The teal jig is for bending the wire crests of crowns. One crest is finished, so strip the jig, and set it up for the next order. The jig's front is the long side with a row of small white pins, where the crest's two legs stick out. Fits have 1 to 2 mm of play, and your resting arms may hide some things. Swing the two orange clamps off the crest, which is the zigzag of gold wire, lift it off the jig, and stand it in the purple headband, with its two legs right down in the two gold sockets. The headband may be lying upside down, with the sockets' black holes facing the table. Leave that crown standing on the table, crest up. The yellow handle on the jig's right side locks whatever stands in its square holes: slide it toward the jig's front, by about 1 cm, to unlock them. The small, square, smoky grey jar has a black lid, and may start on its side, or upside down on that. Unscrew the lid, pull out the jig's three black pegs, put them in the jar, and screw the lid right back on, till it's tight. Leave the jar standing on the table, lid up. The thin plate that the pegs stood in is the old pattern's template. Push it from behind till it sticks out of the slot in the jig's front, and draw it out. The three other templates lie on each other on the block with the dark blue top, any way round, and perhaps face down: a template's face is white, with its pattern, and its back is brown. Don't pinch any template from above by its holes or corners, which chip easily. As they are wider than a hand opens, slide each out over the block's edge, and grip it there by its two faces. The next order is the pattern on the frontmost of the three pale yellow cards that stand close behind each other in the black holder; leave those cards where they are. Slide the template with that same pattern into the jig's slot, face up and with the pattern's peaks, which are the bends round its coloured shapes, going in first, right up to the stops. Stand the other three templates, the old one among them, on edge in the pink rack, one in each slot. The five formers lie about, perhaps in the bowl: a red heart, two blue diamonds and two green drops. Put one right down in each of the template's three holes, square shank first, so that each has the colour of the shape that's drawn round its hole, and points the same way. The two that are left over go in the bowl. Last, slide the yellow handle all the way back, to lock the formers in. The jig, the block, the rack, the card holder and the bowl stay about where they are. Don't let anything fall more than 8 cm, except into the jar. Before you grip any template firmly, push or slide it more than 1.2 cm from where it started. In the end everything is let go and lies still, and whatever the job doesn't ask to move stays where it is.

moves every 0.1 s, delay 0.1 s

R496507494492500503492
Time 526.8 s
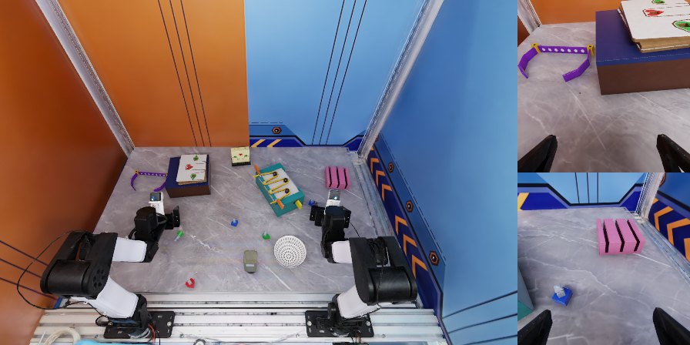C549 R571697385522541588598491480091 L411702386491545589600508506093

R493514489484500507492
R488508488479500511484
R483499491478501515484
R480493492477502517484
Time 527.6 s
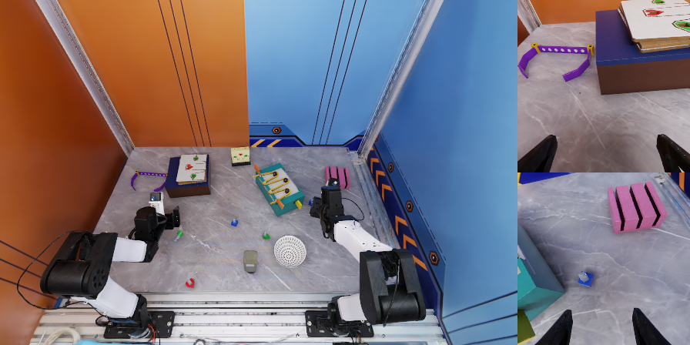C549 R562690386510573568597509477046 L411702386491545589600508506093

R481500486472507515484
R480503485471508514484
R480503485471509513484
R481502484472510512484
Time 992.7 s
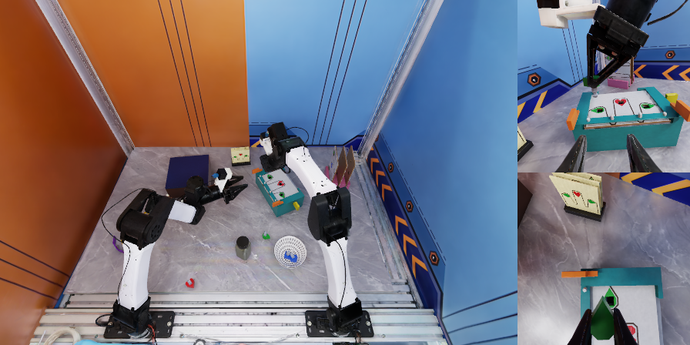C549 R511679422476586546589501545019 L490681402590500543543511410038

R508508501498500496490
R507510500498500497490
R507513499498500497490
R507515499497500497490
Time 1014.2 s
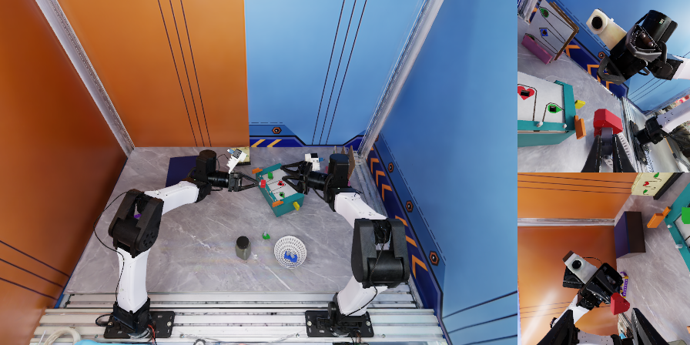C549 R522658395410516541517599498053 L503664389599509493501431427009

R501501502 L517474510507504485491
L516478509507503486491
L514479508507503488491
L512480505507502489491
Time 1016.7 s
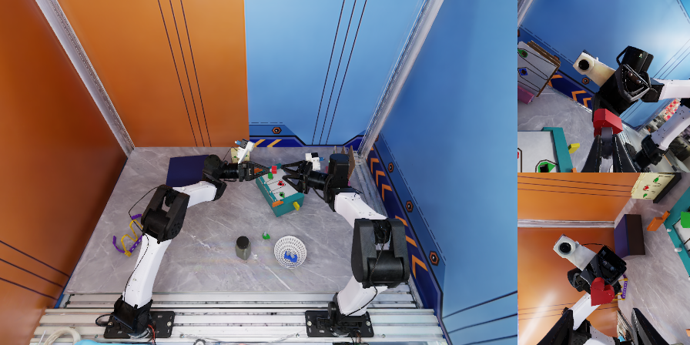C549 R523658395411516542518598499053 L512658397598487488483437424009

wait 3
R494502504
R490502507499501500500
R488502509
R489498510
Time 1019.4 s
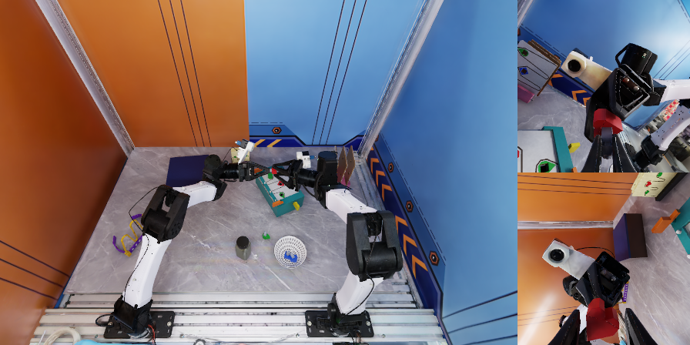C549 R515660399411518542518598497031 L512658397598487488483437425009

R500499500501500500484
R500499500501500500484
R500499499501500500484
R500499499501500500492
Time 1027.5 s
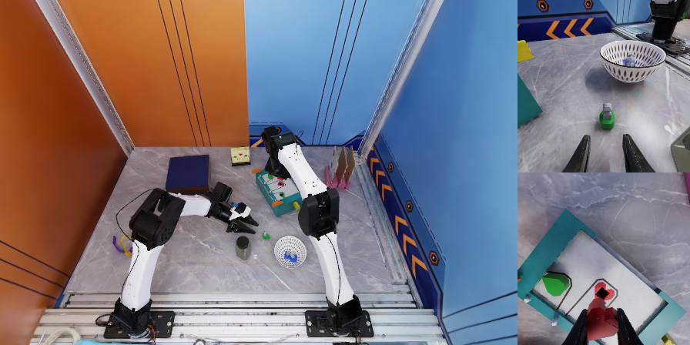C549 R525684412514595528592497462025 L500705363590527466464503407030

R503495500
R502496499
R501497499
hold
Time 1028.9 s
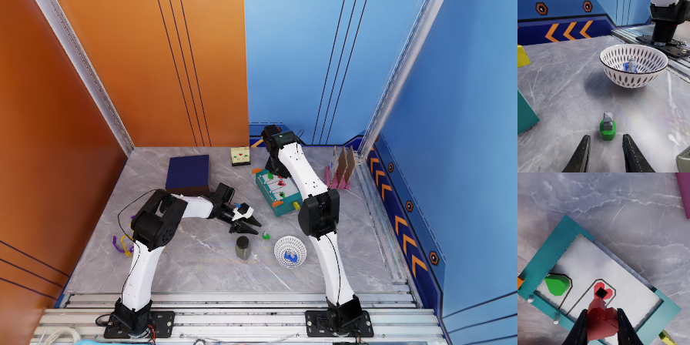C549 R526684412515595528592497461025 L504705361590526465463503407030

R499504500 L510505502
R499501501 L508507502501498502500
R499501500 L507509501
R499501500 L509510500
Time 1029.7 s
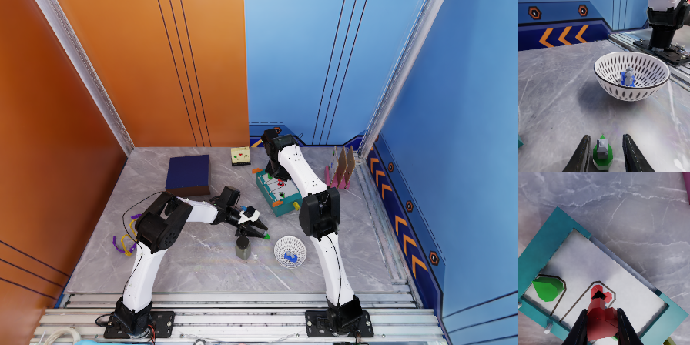C549 R526687412515595527592496461025 L509705358590524463461503408030

L506512503501497503500
L504512504501497503500
L502512505501497503500
R500498500 L501512506501497503500
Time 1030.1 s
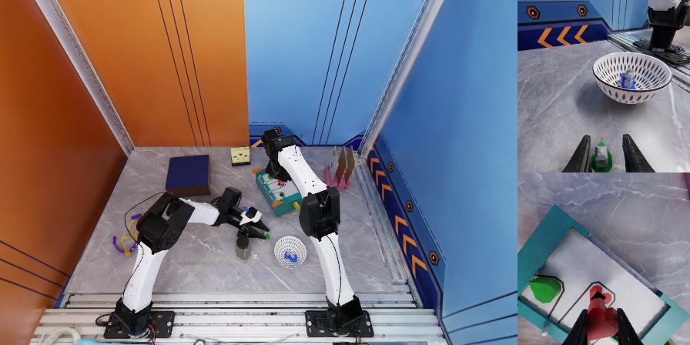C549 R526687411516595527592496461025 L510705357590524463461503408030

R500498500 L500512506501497503500
L500512506501497503500
L500509505501497503500
L500505504
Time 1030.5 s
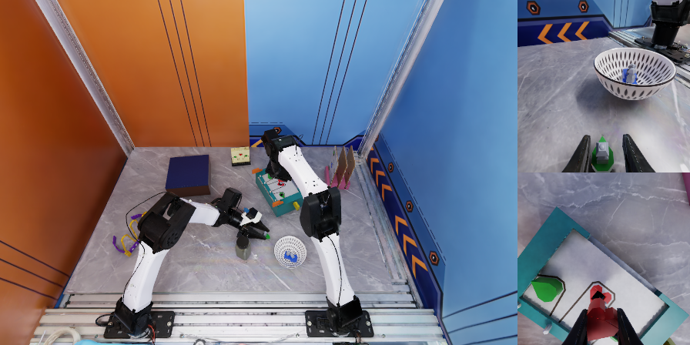C549 R526687411515595528592497461025 L510708358590526465463502407030

L500501503
L500500502
hold
hold
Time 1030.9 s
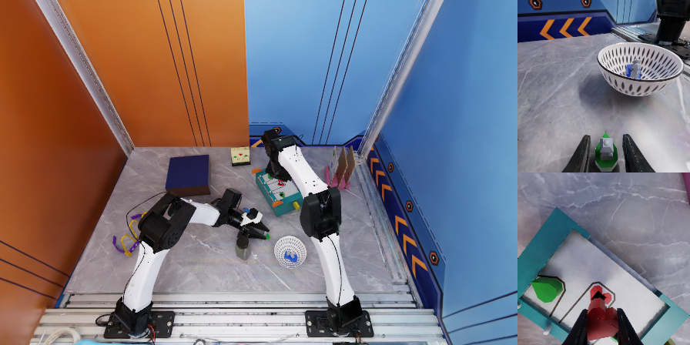C549 R526687411515595528592497461025 L510708359590527466464502407030

hold
R499501500
R498503500
R498503500
R499503500
R499502500
hold
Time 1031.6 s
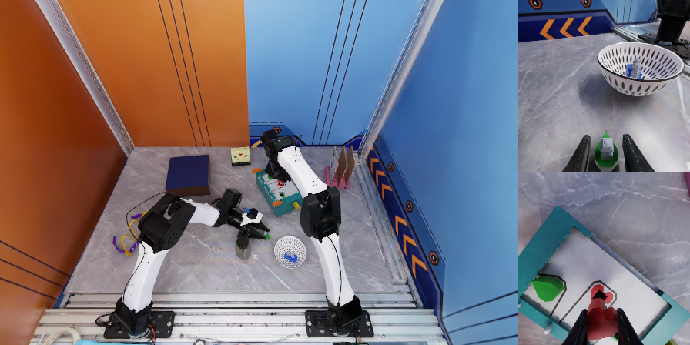C549 R526687411515595528592497461025 L510708359590527466464502407030

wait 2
R500502502500499501490
R500502502
R500503502
R500503501
R500504501500500500490
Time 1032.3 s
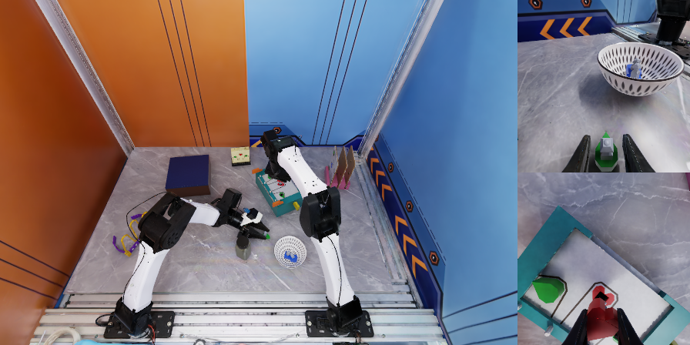C549 R526688412515595529592497461026 L510708359590527466464502407030

R501504500
R501503501
R500502501
R500501500
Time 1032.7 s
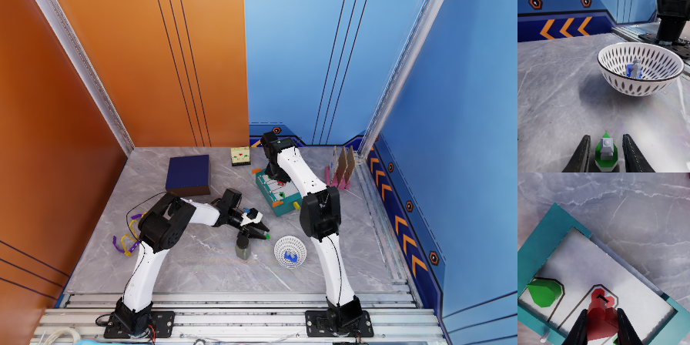C549 R526689412516595528592497461026 L510708359590527466464502407030

R500501500
R500502500
R499501501501499501490
R499503501
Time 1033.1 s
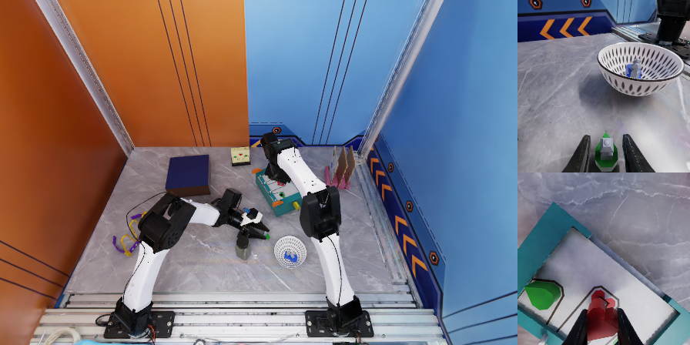C549 R526690412516595529592497461026 L510708359590527466464502407030

R499504501
R500507501
R500508501
R501507501
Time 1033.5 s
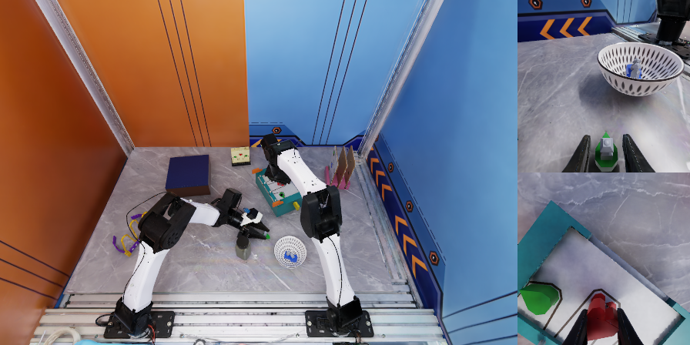C549 R526693412516594529592497461026 L510708359590527466464502407030

R501505500
R501505499
R501506499499500501490
R501507499
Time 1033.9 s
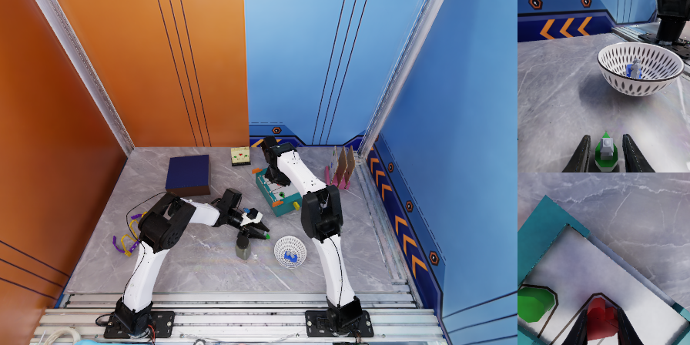C549 R526694412515594530592497461026 L510708359590527466464502407030

R501506499
R501506499
R501507498
R501506499
R501506499
R500506498
R499506498
R499506498
R499506498
R499506498
R499506498
R499506498
R499505498
R502507493496500499514 L500500500500500500492
R504508488493500498511 L500500500500500500492
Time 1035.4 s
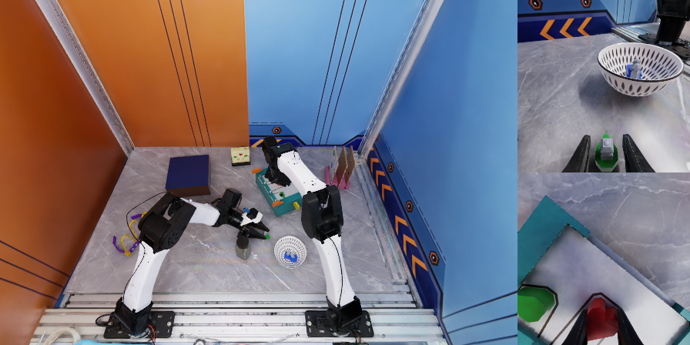C549 R526694412515594530592498461028 L510708359590527466464502407026

R502498488495500498508 L500500500500500500484
R500489491497500498500 L500500500500500500486
R499483492 L500500500500500500489
R500480495499500499500 L500500500500500500492
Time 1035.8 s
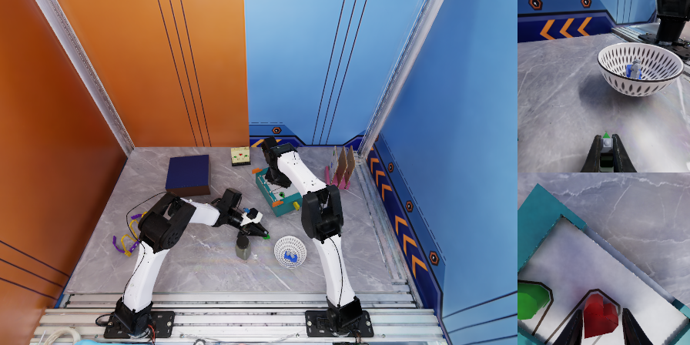C549 R526694409515596525592496461036 L510708359590527466464502407010

R498479500 L500500500500500500495
R498482501502500499500 L500500500500500500495
R497483502
R497485502503500499500
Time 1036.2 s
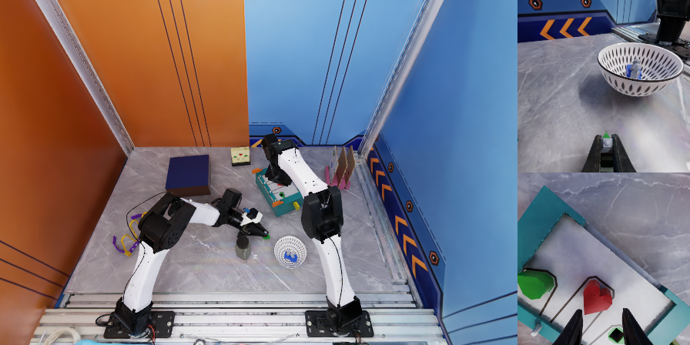C549 R526690408515596525592496461036 L510708359590527466464502407010

R497484503503500499500
R498485503504500499500
R498486504504501499500
R499489504503501499500
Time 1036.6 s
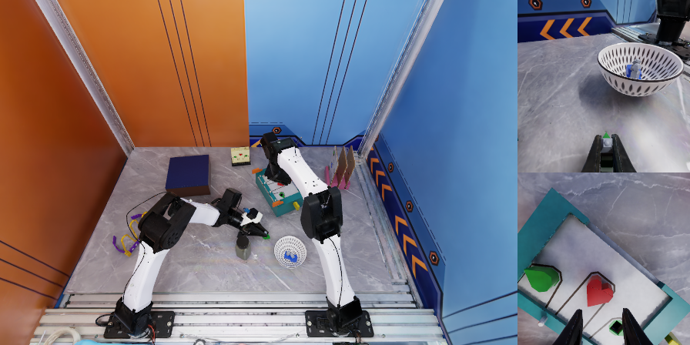C549 R525688408514596526592496462036 L510708359590527466464502407010

R499488504503501499500
R499489505504501499500
R499492504503501499500
R500493504
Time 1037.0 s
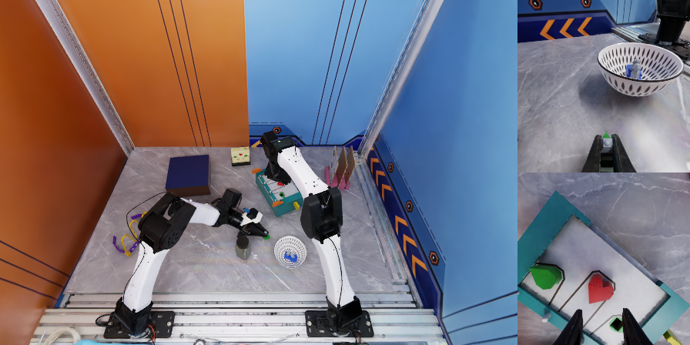C549 R525687408514595526592497462036 L510708359590527466464502407010

R500494504
R501495503
R502499502
R503500501
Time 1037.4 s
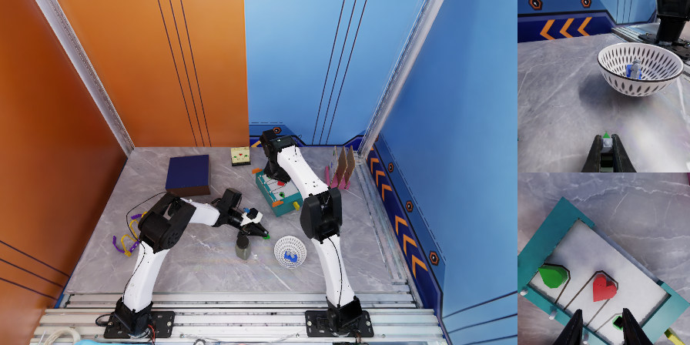C549 R524685409514595528592498461036 L510708359590527466464502407010

R502500501
hold
hold
hold
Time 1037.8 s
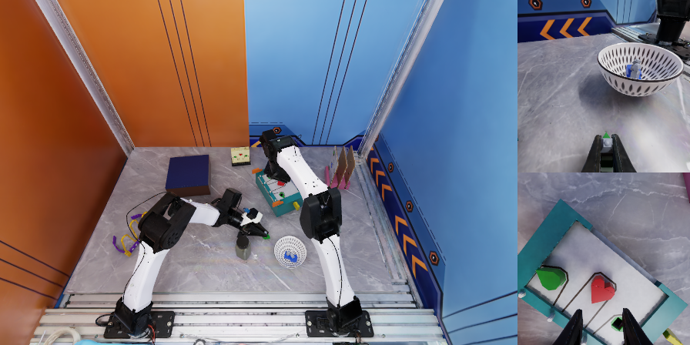C549 R525685409515595528592497461036 L510708359590527466464502407010

hold
R499495500505496498512
R498489499511491495512
R498484488512487492507
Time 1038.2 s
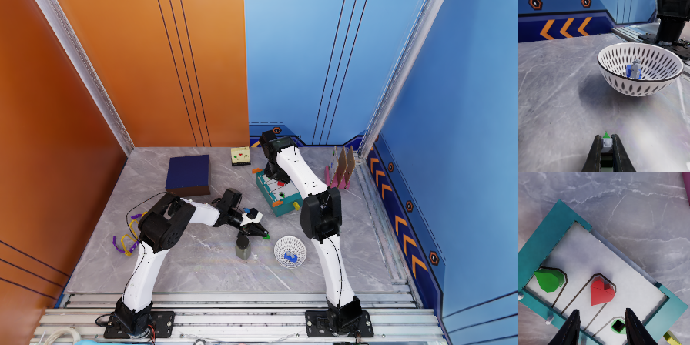C549 R525690407519594528593492464047 L510708359590527466464502407010

R497468483516485493500
R496457480518483493500
R499458475518483492500
R500465471517483490500 L499502499499500501491
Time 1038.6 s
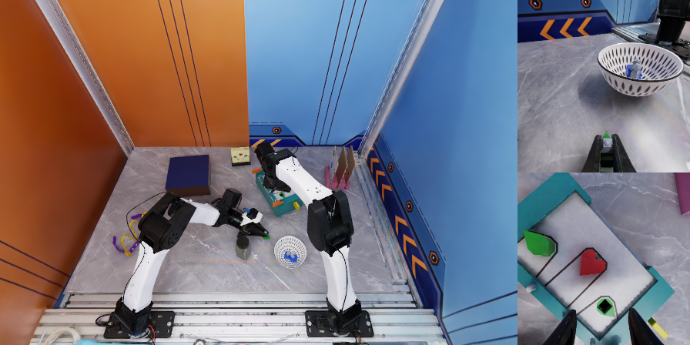C549 R525684398521590539597487477047 L510708359590527466464502407010

R500471468515483489500 L498503497497500502491
R500476478513486492500 L498503497497500502491
R501475478512487492500 L497493496495500503491
R502475475513486491500 L497484495494500504491
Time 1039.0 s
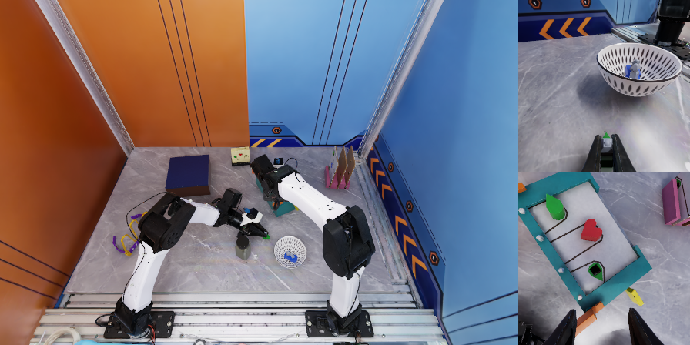C549 R524679387523584550597478492047 L510708358590527465463501407010

R503479477511488492500 L497482495494500504491
R501477473511487492500 L494476499493498505491
R502476473512487491500 L493471505492497505491
R503481476510489492500 L494473506493497504491
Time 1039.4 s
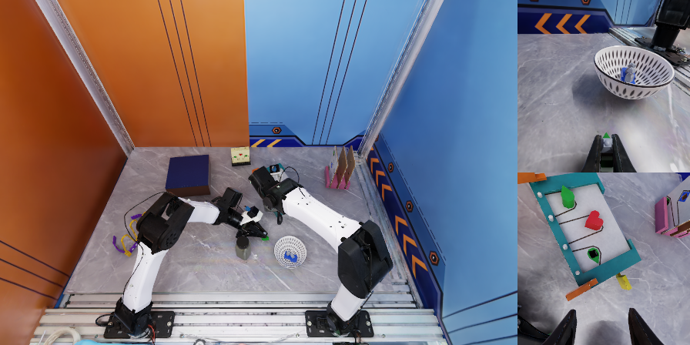C549 R524676377523577559595469503047 L509705357588529463464491407010

R503480473510488492500 L493476508490496506491
R504480471511487491500 L491480508486495509491
R505484475510490492500 L492483506487496508491
R505482472510489491500 L493482506486495509491
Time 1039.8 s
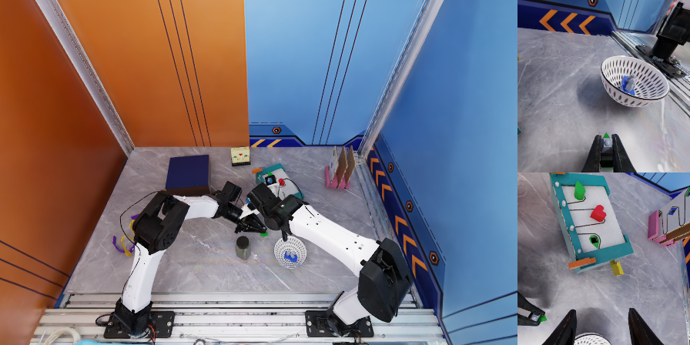C549 R524672366520571567590460515047 L508700360588530463468479408010

R506481470511489490500 L492482504483494510491
R507486474509491491500 L493484503486495509491
R508485471509490491500 L494482504485494510491
R511485469510489489500 L494480504483494511491
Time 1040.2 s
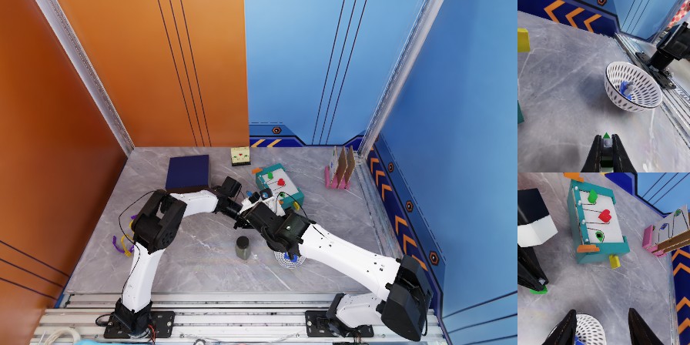C549 R523667357517564575585452522047 L507698361587532461474462411010

R512489473508492490500 L495482503487495510491
R512487470508491490500 L494483503485494511491
R513487469509491489500 L494485501483494513491
R513491474508493490500 L494487501486494511491
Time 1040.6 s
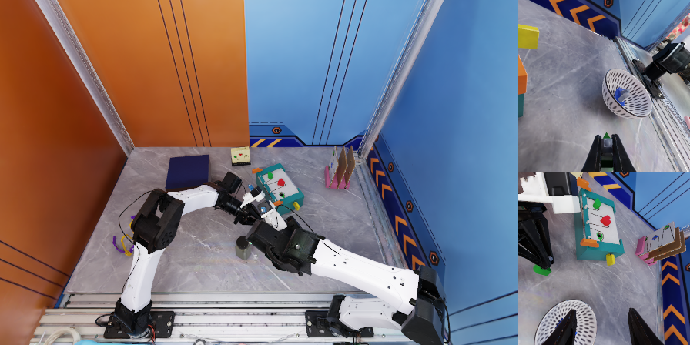C549 R523664347511557582577443529047 L507693362586533460482447417010

R514489472509492490500 L496486499485494512491
R513488469510490490500 L496488496482494514491
R512491475508492492500 L497488498486495511491
R505491477507490494500 L498486498486495512491
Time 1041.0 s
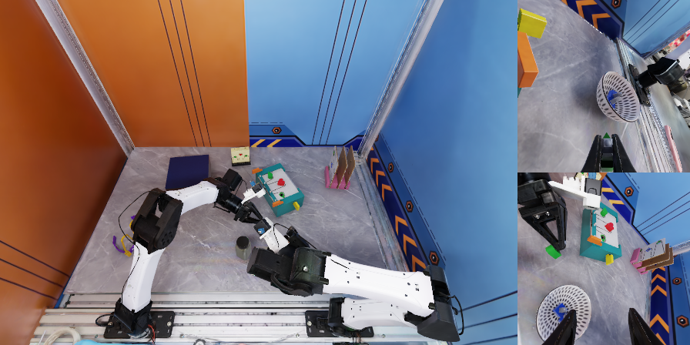C549 R522660335502550586566435537047 L507689363584534458490433426010

R497490478508489494500 L498488496483495513491
R494492481506489495500 L498490496486495512491
R497494489506492497500 L498491495484495513491
R499495498505496499500 L498492493481494515491
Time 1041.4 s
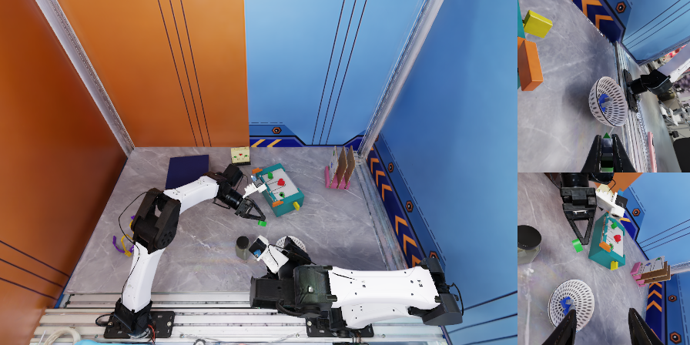C549 R519659329493547588557430542047 L508685363583535457501422438010

R503498505504498500500 L500488493479494516491
R507502510504501500500 L502488491477493517491
R508502510503501500500 L502490488476493518491
R505501507503501500500 L502493487474493518491
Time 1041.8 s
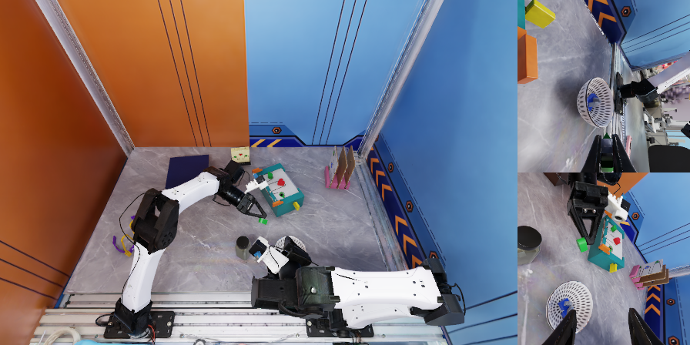C549 R520660330493546589557429541047 L509680362582536455514412456010

R502499504 L503492486474493518491
R503499503 L504490486475493518491
R504500503 L505490485474493518491
R505500503 L506490484474493518491
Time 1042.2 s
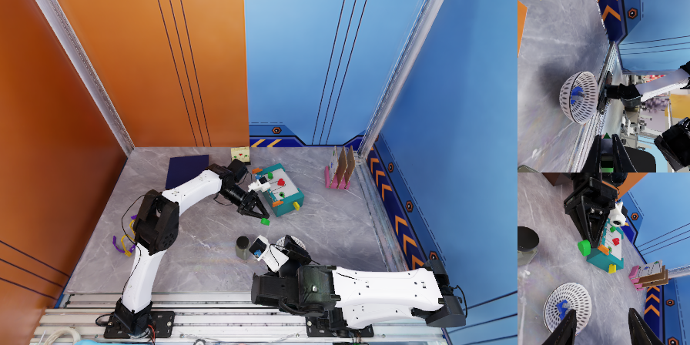C549 R519660331492545589557429541047 L512675359580536451529407478010

R504499502 L507490484474493517491
R502498501 L508490483475493517491
L509487483475493516491
L510484482476493516491
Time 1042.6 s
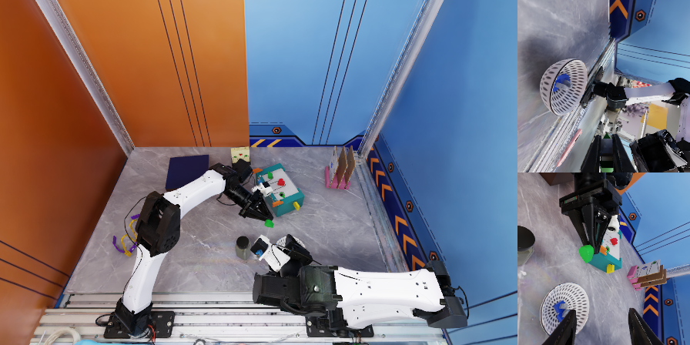C549 R520659331493544590557428540047 L515673355578536448541409500010

L511481481477493515491
L512479480478493513491
L511478479482494511491
L509477479486496508491
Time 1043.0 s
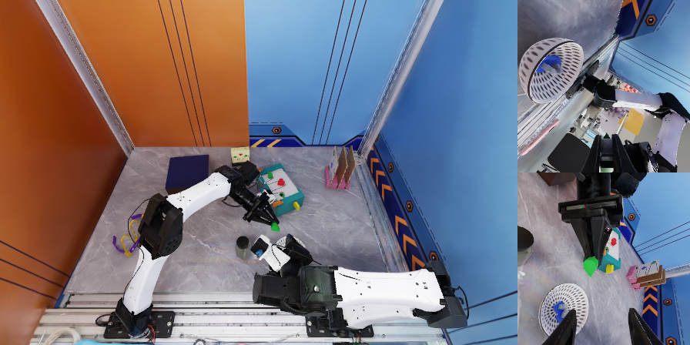C549 R520659331493543590557428540047 L519671350576535445553418522010

L505479480488497506491
L503484482490498505491
L501488484492498504491
L500489485494499503491
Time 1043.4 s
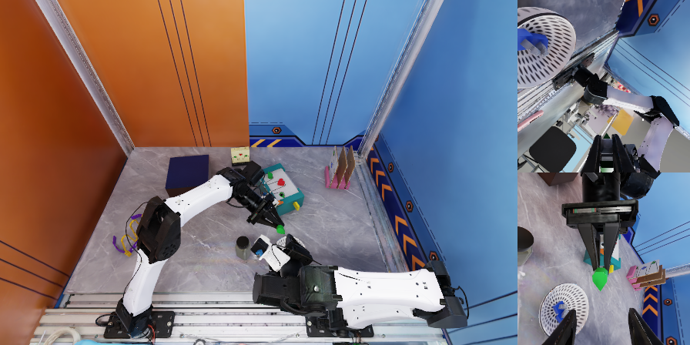C549 R520659331493543590557428539047 L522668346575534443557424531010

L500488486495499502491
L500487486496500501491
L500487486496500501491
L499488487497500501491
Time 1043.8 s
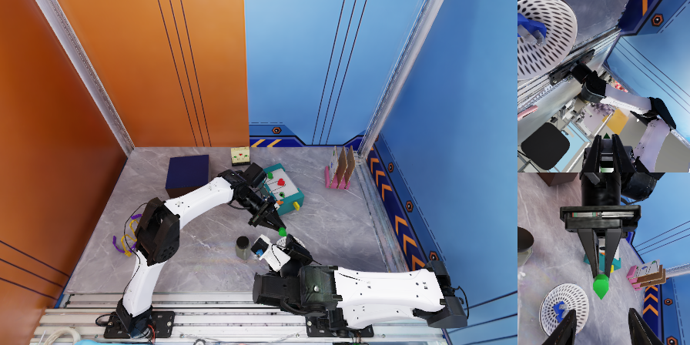C549 R520659331493543590558428539047 L523668344575533443559427535010

L498489490
L497490492
L496491493
L496491493
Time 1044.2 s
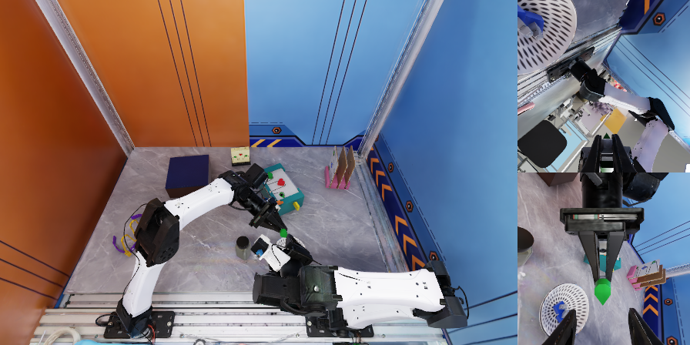C549 R520659331493543590558428539047 L524667343575533442560429536010

L496491493
L497491495
L498494496
L499499498
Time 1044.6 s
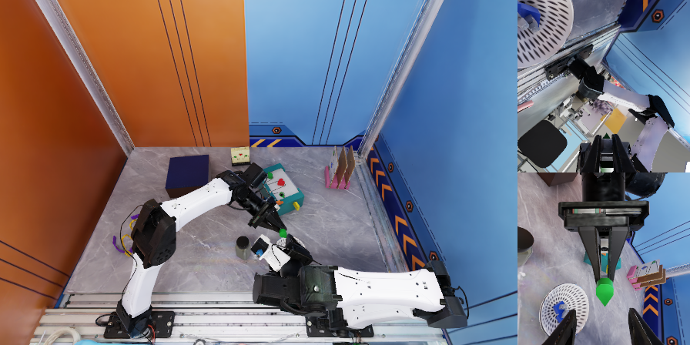C549 R520659331493543590557428539047 L523664341575533442559427536010

L500502499
L500502500
L500502500
L500502500
L500502500
L500502500
L500502500
L500502500
hold
R494501504499498500500
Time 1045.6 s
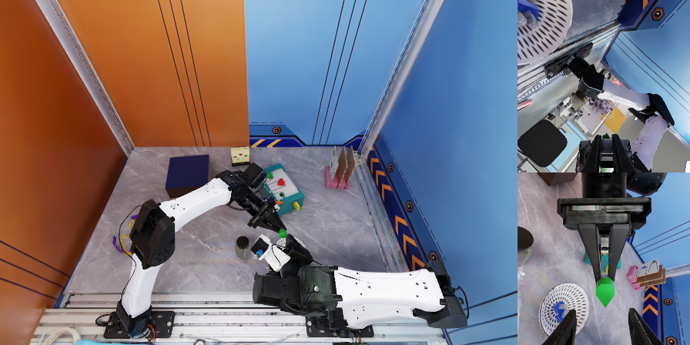C549 R520659331493543590557428539047 L523664341575532442559428536010

R489502509498495500500
R491503513498496501500
R492502513498497502500
R491501508498497503500
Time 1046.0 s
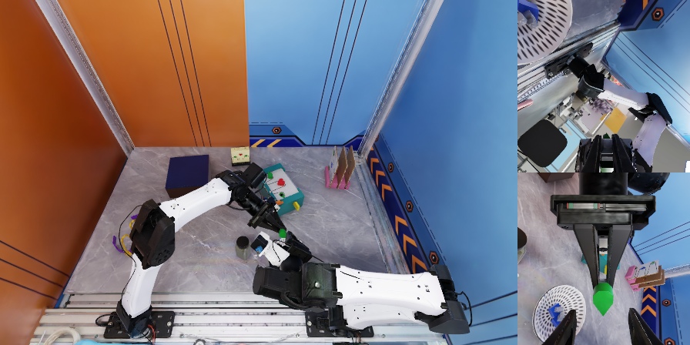C549 R521660335494543590556427539047 L523664341575532442559428536010

R491501506498497503500
R492502506498497503500
R494502504498497503500
R493501504498497503500
